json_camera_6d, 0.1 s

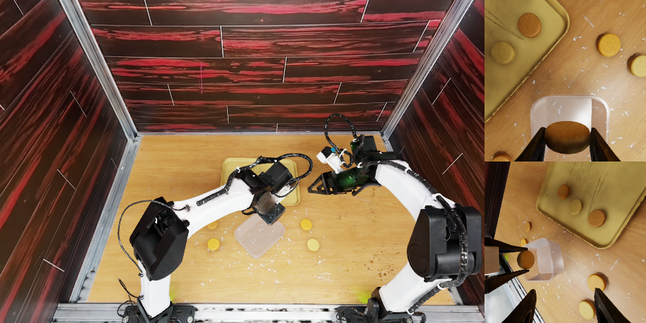R 236 88 845, -69 33 65, 70 6 71, 57. L 90 162 844, 27 42 87, 66 58 -48, 41. Camera 885, -1 -62 -78
{"right": {"position": [0.236, 0.088, 0.845], "rotation": [-0.197, -0.943, 0.270, 0.697, 0.059, 0.715], "gripper": 0.057}, "left": {"position": [0.090, 0.162, 0.844], "rotation": [0.703, -0.701, 0.119, 0.660, 0.579, -0.479], "gripper": 0.041}}

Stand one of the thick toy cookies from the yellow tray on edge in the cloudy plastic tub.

{"right": {"position": [0.238, 0.093, 0.846], "rotation": [-0.198, -0.937, 0.287, 0.705, 0.067, 0.706], "gripper": 0.058}, "left": {"position": [0.087, 0.168, 0.847], "rotation": [0.710, -0.686, 0.158, 0.665, 0.580, -0.470], "gripper": 0.034}}
